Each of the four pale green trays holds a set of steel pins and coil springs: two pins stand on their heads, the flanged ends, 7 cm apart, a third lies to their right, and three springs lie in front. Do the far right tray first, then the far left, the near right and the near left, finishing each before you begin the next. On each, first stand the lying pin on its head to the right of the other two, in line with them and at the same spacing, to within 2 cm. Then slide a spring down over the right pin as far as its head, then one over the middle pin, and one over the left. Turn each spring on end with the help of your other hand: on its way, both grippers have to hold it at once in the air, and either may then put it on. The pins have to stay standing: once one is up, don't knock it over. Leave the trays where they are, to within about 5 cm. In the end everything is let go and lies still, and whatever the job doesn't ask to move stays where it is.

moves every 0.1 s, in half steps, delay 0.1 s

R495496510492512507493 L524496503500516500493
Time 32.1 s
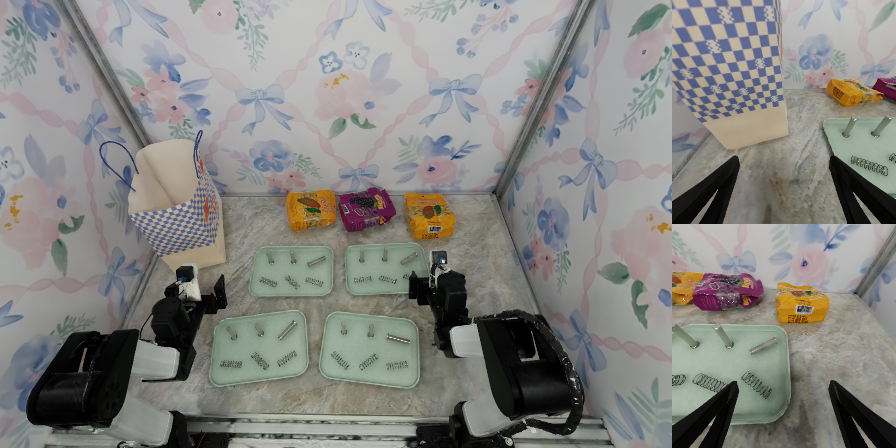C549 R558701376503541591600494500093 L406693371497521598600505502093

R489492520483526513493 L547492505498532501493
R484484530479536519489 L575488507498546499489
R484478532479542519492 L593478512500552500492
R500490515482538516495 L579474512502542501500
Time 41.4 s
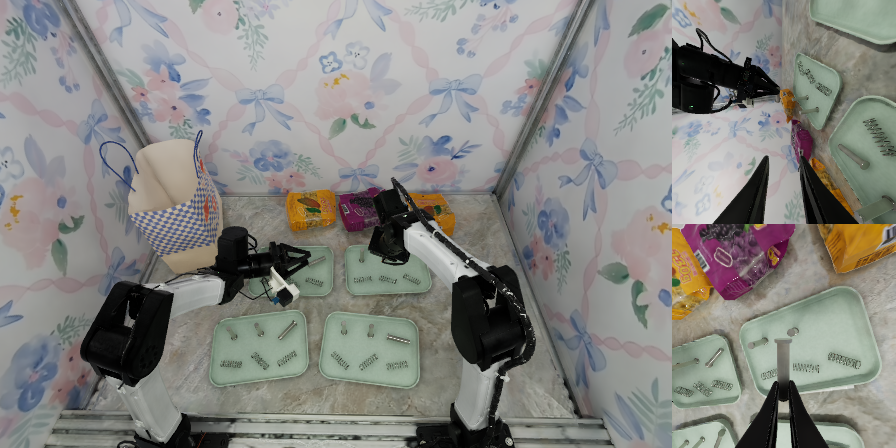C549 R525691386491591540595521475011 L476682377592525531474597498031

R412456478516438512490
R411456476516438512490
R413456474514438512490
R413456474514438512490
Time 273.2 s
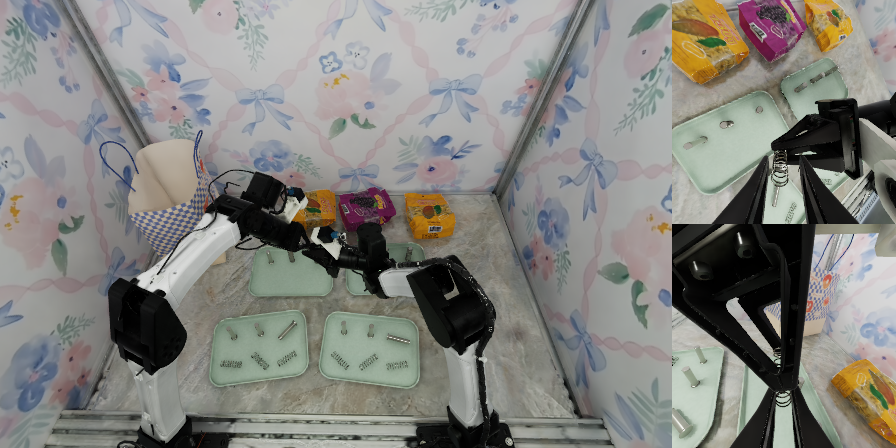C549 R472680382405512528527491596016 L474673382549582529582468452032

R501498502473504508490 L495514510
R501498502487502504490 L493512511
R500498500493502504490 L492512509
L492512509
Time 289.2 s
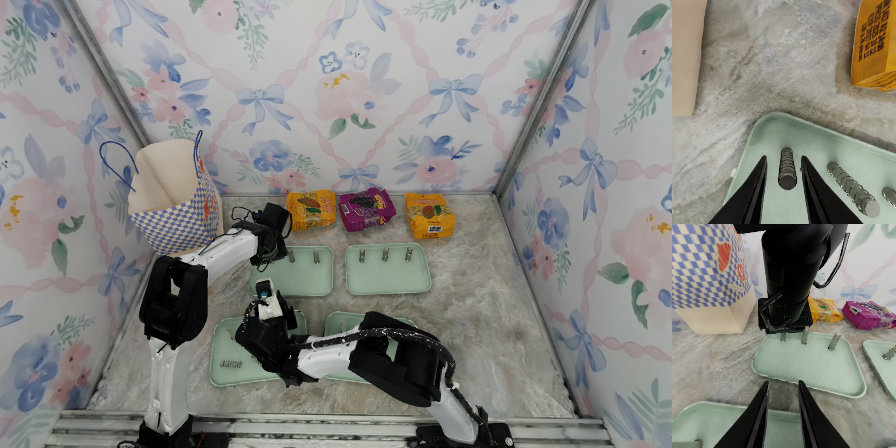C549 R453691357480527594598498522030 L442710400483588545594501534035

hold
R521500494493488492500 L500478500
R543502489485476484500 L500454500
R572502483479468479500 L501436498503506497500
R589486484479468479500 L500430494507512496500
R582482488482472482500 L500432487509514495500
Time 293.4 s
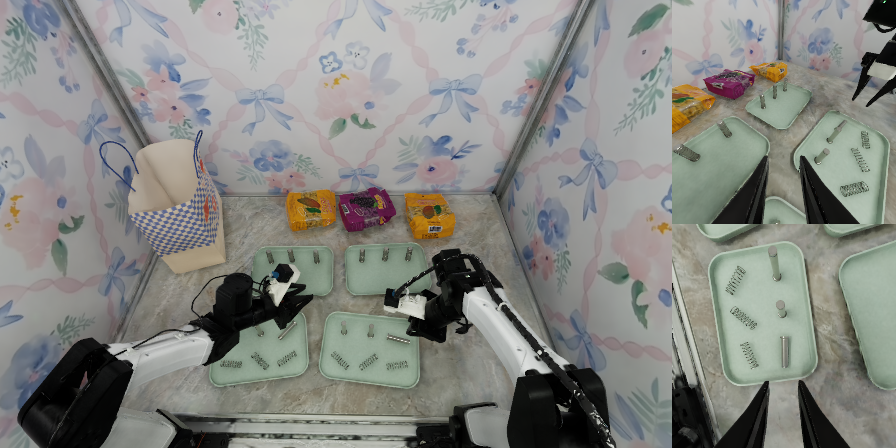C549 R537696335460591509527502596030 L477684353579534551556494417032

L522468462517524489500
L517472468516520489500
L513474473512516490500
L510476476510512491500
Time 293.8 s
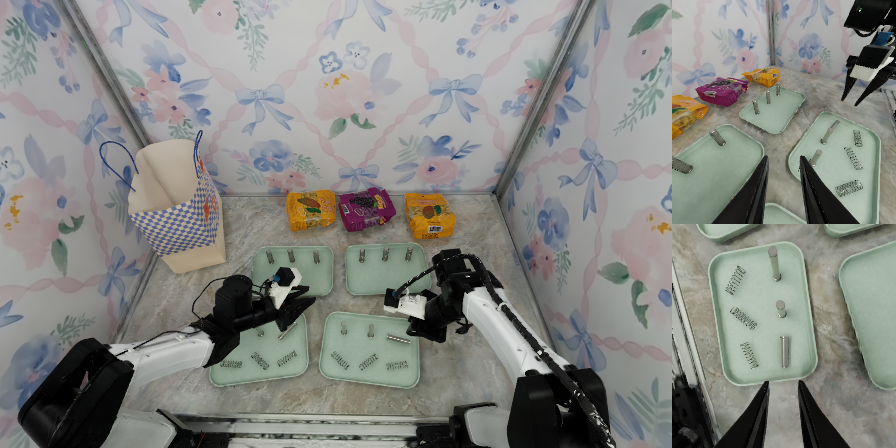C549 R537696335460591509527502596030 L479683351583530548551497414032

L510480478508512491500
L508480479508510491500
L508480479508510491500
L507482481507508494500
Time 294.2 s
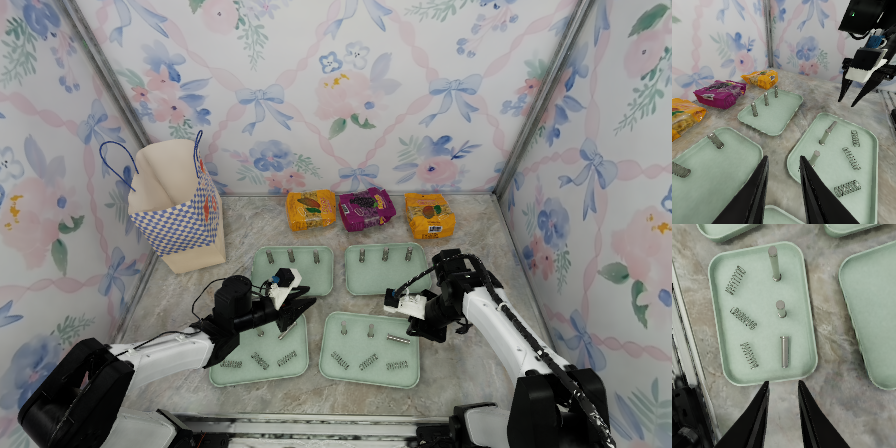C549 R537696335460591509527502596030 L480682350584529546549497413032

L505480488507506494500
L503482495505504496500
L501492498
hold
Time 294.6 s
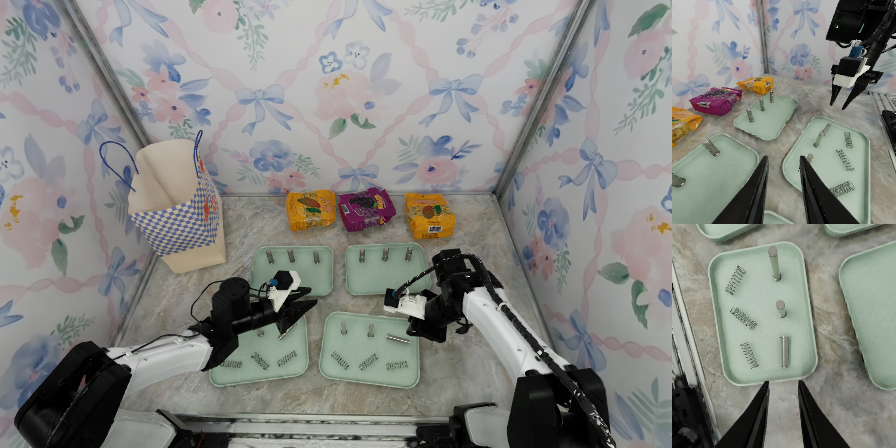C549 R537696335460591509527502596030 L481680348586525544546498411032

L498504501
L499504502
L499504502
L499504502
L499504502
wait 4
R501528502
R499556502
R499574504
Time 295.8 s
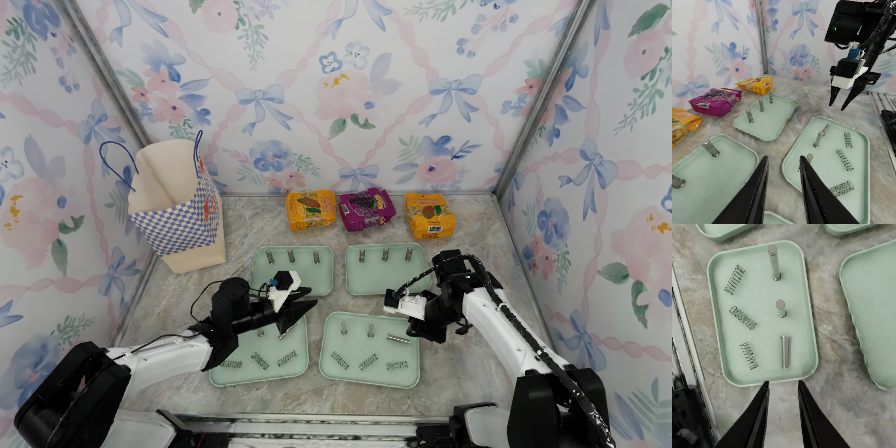C549 R537698334460591509527502596030 L481680348586525544545499411032

R497572511
R496560520506500500500
R496538522508500500500
R496530520508500500500
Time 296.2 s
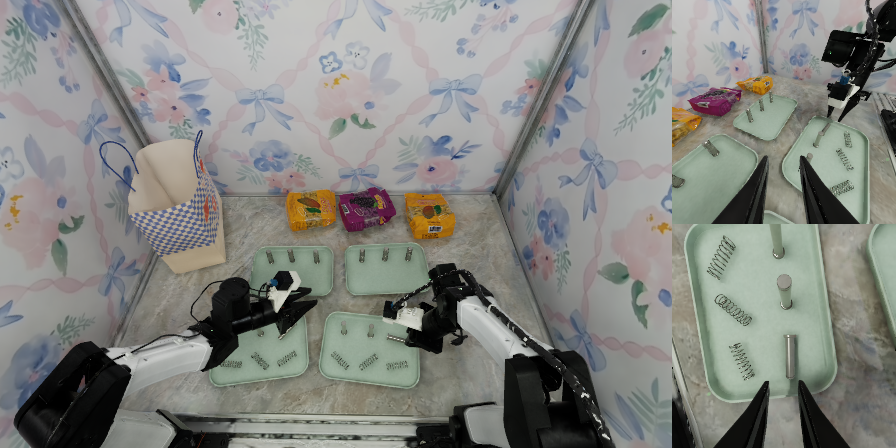C549 R537709333460591507528504596030 L481680348586525544545498411032

R496528516
R497532509
R498530507
R498526507
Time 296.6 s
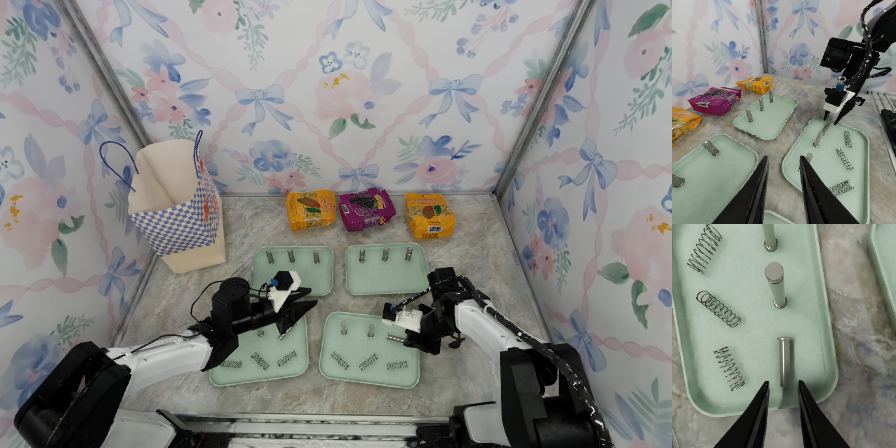C549 R537712334460591510528502596030 L481680348586525544545498411032

R498524507
R497526505
R497524503
R499518502
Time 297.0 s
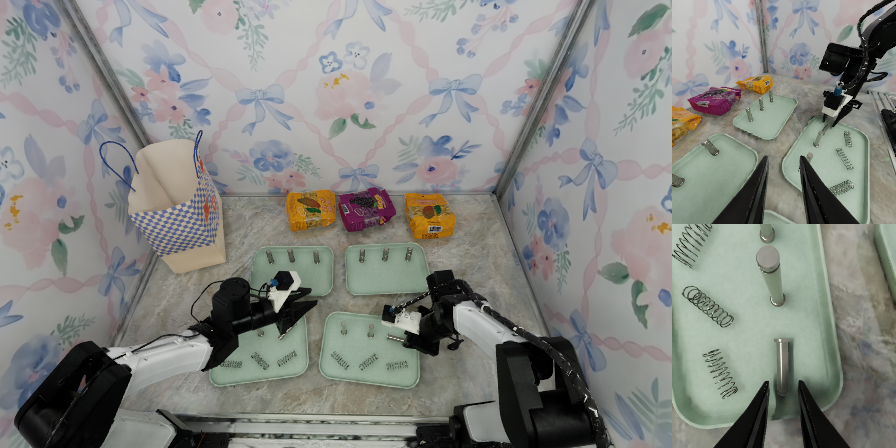C549 R537715335460591511528501596030 L481680348586525544546498411032

R499512502
R499510502
R498510501
R498510499
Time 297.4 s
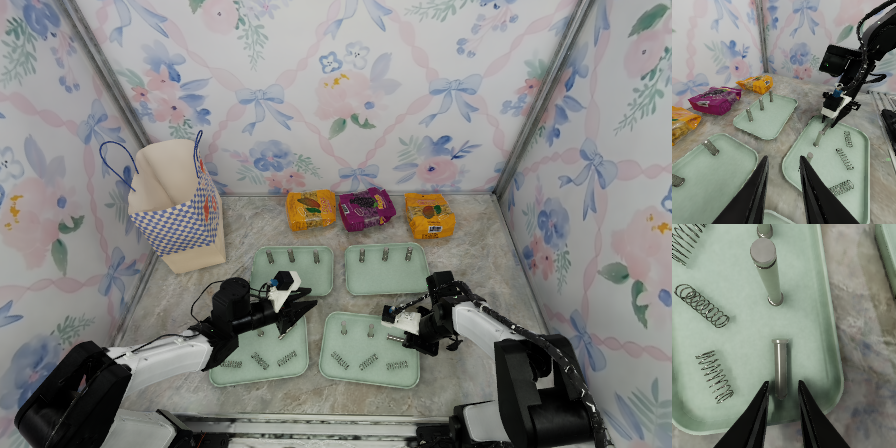C549 R537716335460591511528501596030 L481680348586525544546498411032

R498508499
R498504499
hold
hold
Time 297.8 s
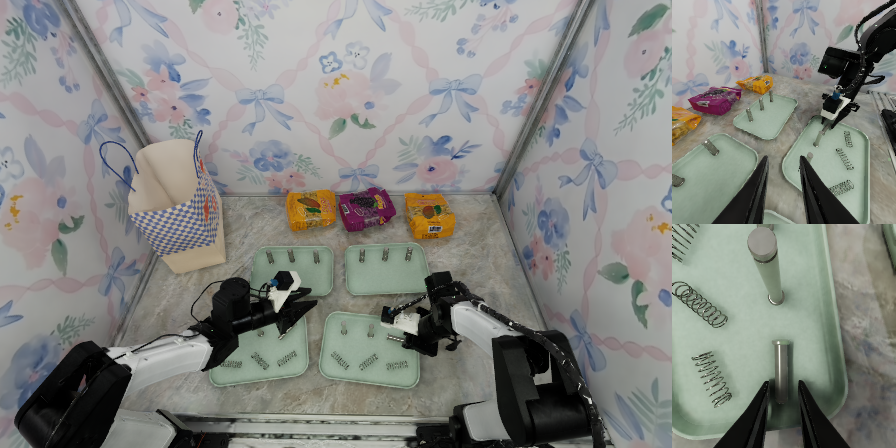C549 R537717335460591511528501596030 L481680348586525544546498411032

hold
hold
R500500500498500501469
R500500500498500501469
R500500500500500500488
